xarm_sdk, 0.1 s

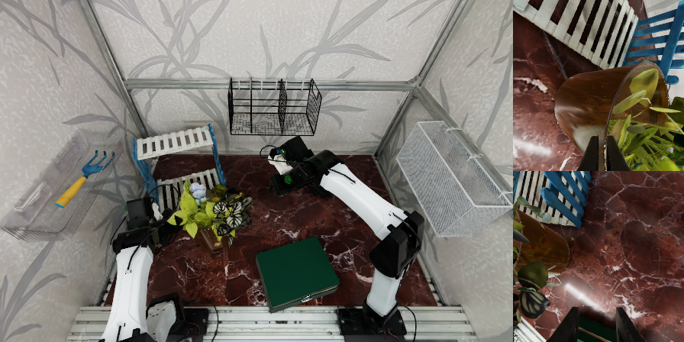R 356 -11 231, 29 42 -86, 50 -83 -24, 35. L 262 303 170, 63 -27 -73, 54 -52 66, 8. Camera -123 59 883, 65 0 -76, 0 -100 1
right.set_servo_cartesian([355.5, -10.7, 231.3, -164.2, -27.1, 23.4])
right.set_gripper_position(319)
left.set_servo_cartesian([261.6, 302.8, 170.0, 137.5, -10.2, 55.5])
left.set_gripper_position(76)

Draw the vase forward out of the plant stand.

right.set_servo_cartesian([358.5, -8.9, 232.4, -164.6, -27.9, 23.5])
right.set_gripper_position(308)
left.set_servo_cartesian([278.3, 287.1, 204.7, 131.9, -16.2, 42.8])
left.set_gripper_position(0)
